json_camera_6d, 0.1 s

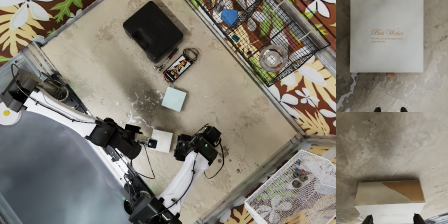R 40 144 841, -36 4 93, -21 97 -12, 40. L -111 115 832, 42 17 89, -20 98 -9, 20. Camera 924, 0 -9 -100
{"right": {"position": [0.040, 0.144, 0.841], "rotation": [0.907, 0.241, 0.345, -0.212, 0.970, -0.120], "gripper": 0.040}, "left": {"position": [-0.111, 0.115, 0.832], "rotation": [0.886, 0.146, -0.440, -0.203, 0.975, -0.086], "gripper": 0.020}}

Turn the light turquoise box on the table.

{"right": {"position": [0.049, 0.143, 0.834], "rotation": [0.919, 0.227, 0.323, -0.206, 0.974, -0.099], "gripper": 0.040}, "left": {"position": [-0.116, 0.112, 0.836], "rotation": [0.899, 0.138, -0.415, -0.186, 0.979, -0.080], "gripper": 0.021}}
